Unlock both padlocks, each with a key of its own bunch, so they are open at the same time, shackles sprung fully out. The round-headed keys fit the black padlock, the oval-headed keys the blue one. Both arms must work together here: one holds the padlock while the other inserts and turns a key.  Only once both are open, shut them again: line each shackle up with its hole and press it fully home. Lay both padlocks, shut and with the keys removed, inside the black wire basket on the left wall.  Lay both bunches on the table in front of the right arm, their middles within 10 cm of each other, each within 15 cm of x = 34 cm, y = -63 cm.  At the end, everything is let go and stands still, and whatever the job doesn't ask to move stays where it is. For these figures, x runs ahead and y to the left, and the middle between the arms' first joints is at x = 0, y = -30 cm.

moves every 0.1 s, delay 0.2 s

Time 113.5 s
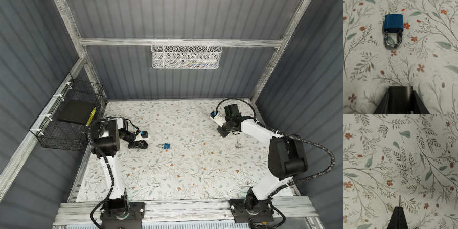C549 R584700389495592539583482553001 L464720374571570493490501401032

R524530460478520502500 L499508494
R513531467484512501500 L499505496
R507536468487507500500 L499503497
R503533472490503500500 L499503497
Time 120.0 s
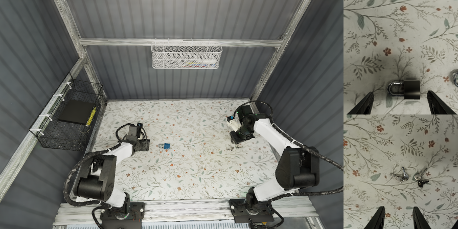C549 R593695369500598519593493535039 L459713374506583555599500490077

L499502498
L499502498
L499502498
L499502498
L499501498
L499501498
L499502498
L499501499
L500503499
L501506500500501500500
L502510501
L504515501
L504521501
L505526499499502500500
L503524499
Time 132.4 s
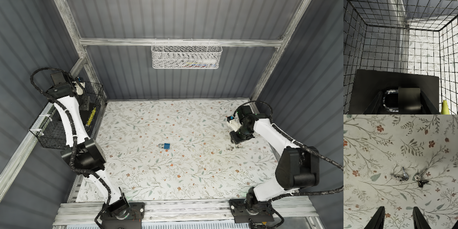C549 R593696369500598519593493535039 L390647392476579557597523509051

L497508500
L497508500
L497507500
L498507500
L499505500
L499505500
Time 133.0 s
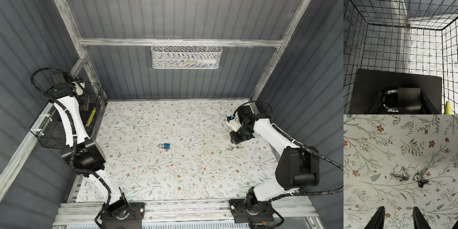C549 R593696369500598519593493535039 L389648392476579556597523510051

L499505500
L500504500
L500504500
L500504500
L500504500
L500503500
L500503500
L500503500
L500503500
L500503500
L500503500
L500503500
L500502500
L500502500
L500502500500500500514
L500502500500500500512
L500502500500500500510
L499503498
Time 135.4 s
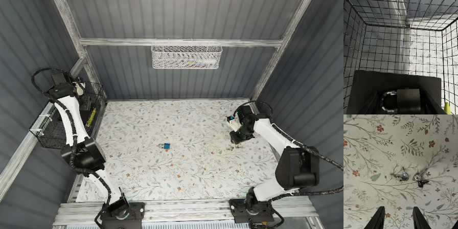C549 R593696369500598519593493535039 L389649393476579556597523509061

L504487498502500500500
L506478498504501500500
L513464495507501500500
L520450493511501500500
L533440485513500498500
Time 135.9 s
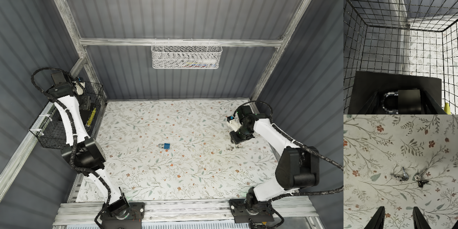C549 R593696369500598519593493535039 L389648393476579556597523510061

L545435479514499496500
L561436467512498492500
L571435456512496490500
L574447448510494488500
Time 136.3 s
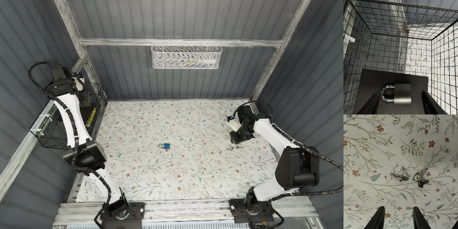C549 R593696369500598519593493535039 L397638392477577560597519513061

L574462444508492487500
L571489449505492488500
L567510457503493489500
L562528470503495493500
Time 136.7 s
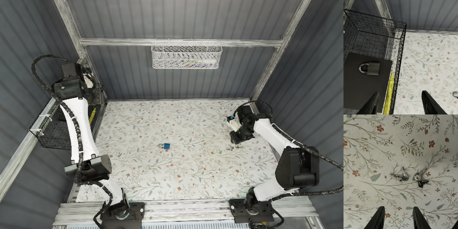C549 R593696369500598519593493535039 L421629380484576563598507517061

L556531483507495496500
L552534494509497498506
L550534502511499499506
L549534508511501498509
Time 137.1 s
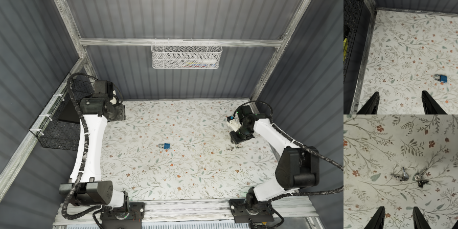C549 R593696369500598519593493535039 L446651370489583555599504513065

L550535512510502497506
L551535514510504497510
L553537515509505496507
L554542516507506496510
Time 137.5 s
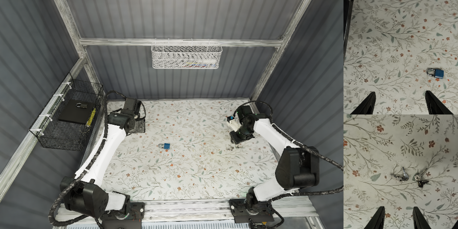C549 R593696369500598519593493535039 L461669370492584554600505507075

L556545517506506496507
L554543518506506495510
L553541518507506494506
L544537517507505494506
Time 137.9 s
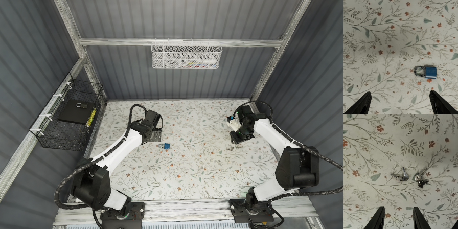C549 R593696369500598519593493535039 L478691372497586551600506497087

L538535515507504494500
L527527514508502494500
L520520512508501494500
L514508511508501495500
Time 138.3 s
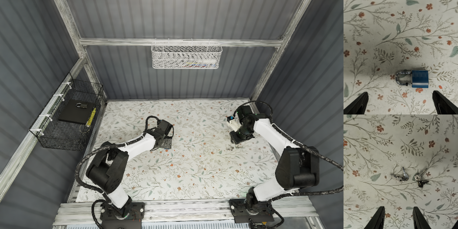C549 R593696369500598519593493535039 L488709373500587550599505491092

L511500511508500495500
L510492509507500495500
L507489507506500496500
L506488505505501497500
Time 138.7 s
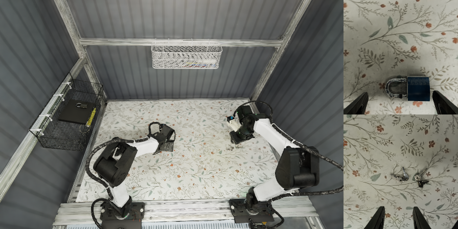C549 R593696369500598519593493535039 L490716375502585552600503491092

L505488503504501498500
L504489502503501498500
L504489502503501498500
L504489502503501498500
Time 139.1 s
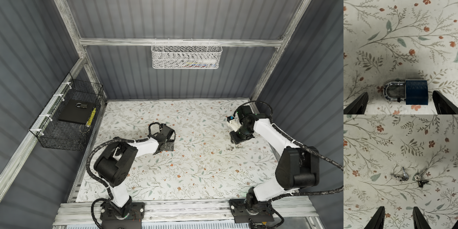C549 R593696369500598519593493535039 L491715375503585553600502491092

L504489502503500498500
L503490502
L502491502
L501494502
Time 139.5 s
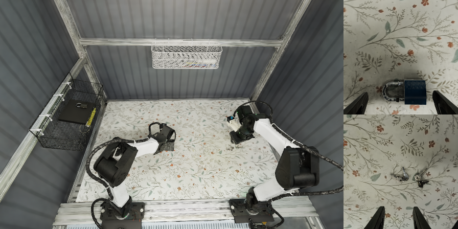C549 R593696369500598519593493535039 L492714375504584554600501491092

L500497501
hold
hold
L500502501500500500500
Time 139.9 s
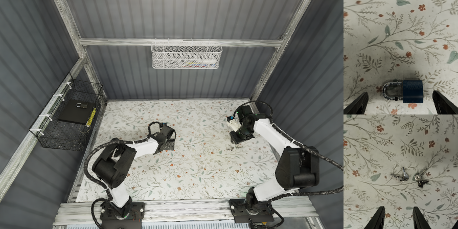C549 R593696369500598519593493535039 L492713376505583555600500491092

L501504500
L502509500500502501500
L502514500
L501521499
L500528497498503502500
L500530497498503502500
L500527497498503502500
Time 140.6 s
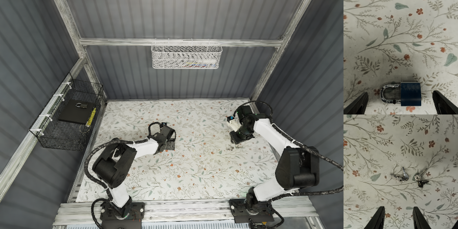C549 R593696369500598519593493535039 L492715376506582557600499491092

L501520498498502501500
L501517499
L500515498498502502500
L499515496497502502500
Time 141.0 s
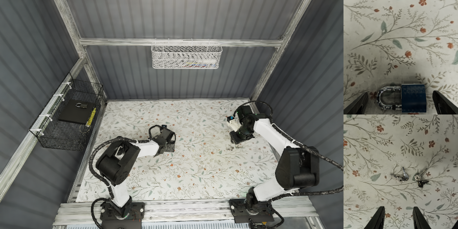C549 R593696369500598519593493535039 L493718377506582558600499490092

L499515495497502502500
L498515495497502503500
L498515495497502503482
L498515495496502503482
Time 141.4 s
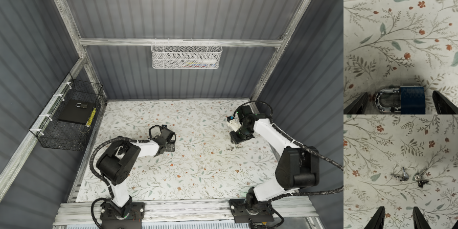C549 R593696369500598519593493535039 L493718377507581558600499490089

L498513495497502502490
L499508497498502501500
L500503499
hold
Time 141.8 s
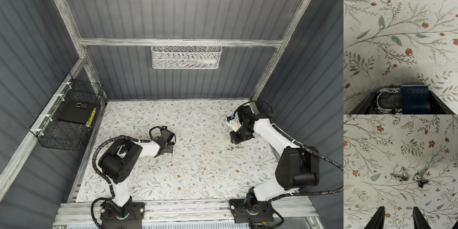C549 R593696369500598519593493535039 L492721376506582556599501489075

L501502499499500500488
L501502499499500500488
L500501499499500500492
L499501499
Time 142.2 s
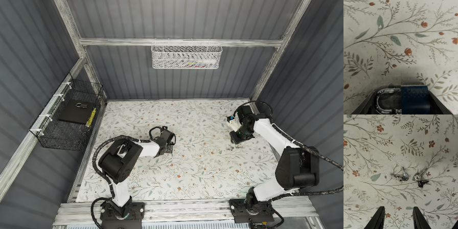C549 R593696369500598519593493535039 L493721376506582556599501488066

L499501499
L499501499
L499501498499499500460
L499501499499499500460
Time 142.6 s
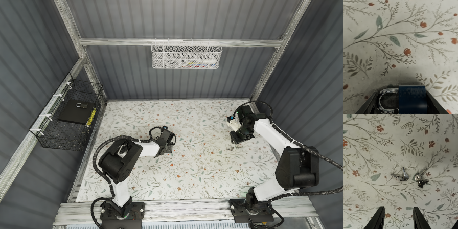C549 R593696369500598519593493535039 L493721376506582556599500488065

L499501499499499501460
L499501499499499501460
L499501499499500501460
L499501499
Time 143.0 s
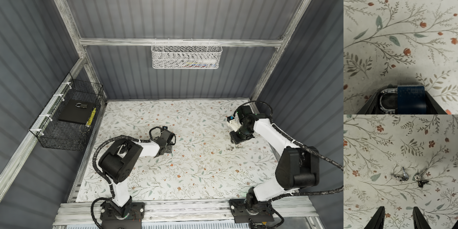C549 R593696369500598519593493535039 L493721376507582556599500488062

L499501499
L499501499
L499501499
L499501499
L499501499
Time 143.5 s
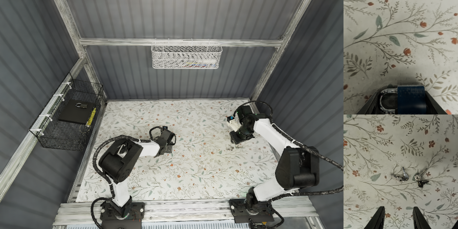C549 R593696369500598519593493535039 L493721376506583556599501488062

L499501499
L499501499
hold
L499501499
L499501499
L499501499
hold
L499501499
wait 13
L499495499
L499488499
L494472499500499500490
L490456499501498500490
L481433501504496499490
L478412509509494496490
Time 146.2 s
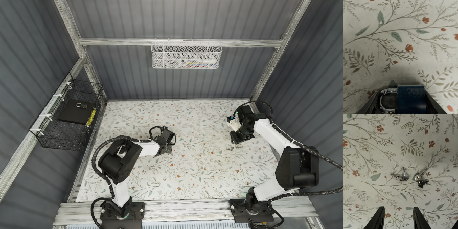C549 R593696369500598519593493535039 L490721372503586550599504488062

L467398514513491494490
L458397511514490495490
L451402505512490497490
L448406502511490499490
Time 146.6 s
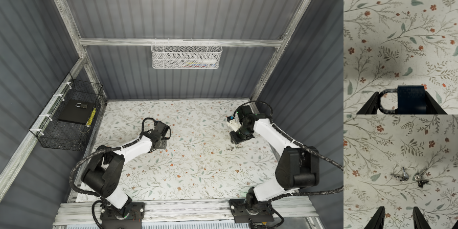C549 R593696369500598519593493535039 L480698372499584553600502497062

L448406501511491499490
L447405500512491499490
L447405499512492499490
L448405498512493499490
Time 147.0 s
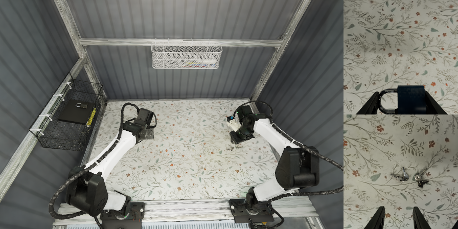C549 R593696369500598519593493535039 L460671372490582557599504513062

L450408498511495498490
L451411498511497498490
L451419502509500499490
L452427506507503500490
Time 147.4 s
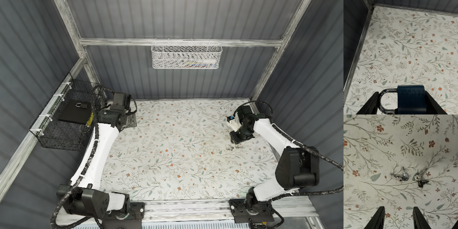C549 R593696369500598519593493535039 L443648371483578560597503524062

L450439507507507503490
L448448506507510506490
L446465505507514510490
L445475508508516514490
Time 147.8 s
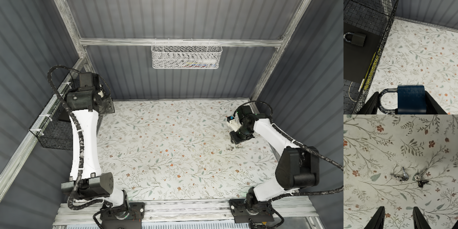C549 R593696369500598519593493535039 L421632372479579558595504530062

L449489514508518516490
L452494521509518517490
L459499529510517515490
L463500533510514514490
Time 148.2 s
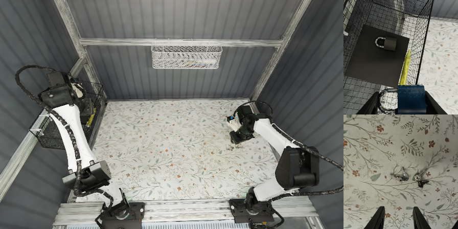C549 R593696369500598519593493535039 L403635369478581554597513521062

L471499531510511512490
L477497527510508511490
L482493523510506509490
L486493520509504508490
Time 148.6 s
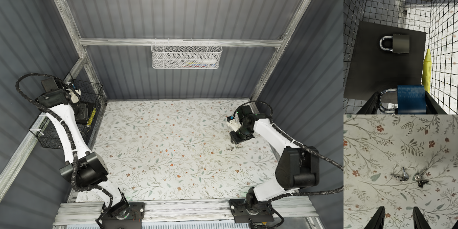C549 R593696369500598519593493535039 L394646373479584550598518512062

L486490518510503508490
L486489516510502507490
L486491515510502507490
L486494515509501506490
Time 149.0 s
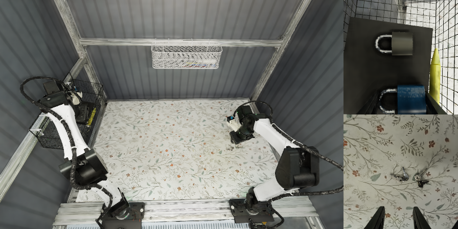C549 R593696369500598519593493535039 L393649374479584549598519509062

L486495515508501506490
L485497515507500505490
L485498514507500505490
L485498514507500505490
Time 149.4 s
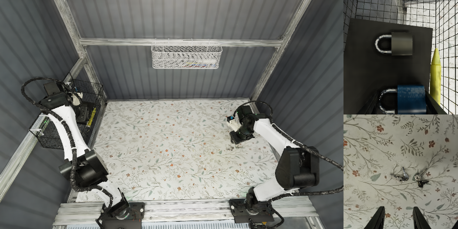C549 R593696369500598519593493535039 L393649374479584550598520509062

L485498514507500505490
L485498514506500504490
L485498514506500504490
L485498514506500504490
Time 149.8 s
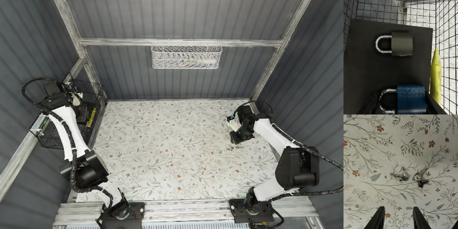C549 R593696369500598519593493535039 L393649374478583551598520509062

L485498514506500504490
L485498514506500504490
L485498514506500504490
L485498514506500504490
L485498514506500504514
L486498514506500504511
L485498514506500504510
L489501512505499502500
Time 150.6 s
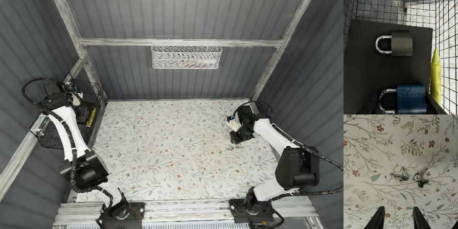C549 R593696369500598519593493535039 L392648375477582552597522508071

L489499512505499502500
L490499512505499502500
L490499512505499502500
L490499512505499502500
L490496512506499502500
L491493512506499502500
L493485512508500502500
L496476512510500502500
L502462510513500502500
L509448509517501502500
